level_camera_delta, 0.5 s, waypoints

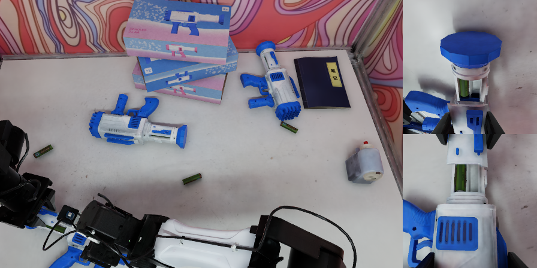R -218 743 161, -62 75 21, 31 0 95, 68. L -322 704 192, 14 98 -12, 30 7 95, 34. Camera 795, 1 87 49, 100 -2 0

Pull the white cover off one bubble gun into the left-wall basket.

R517524495496500489458 L493477502501500499466
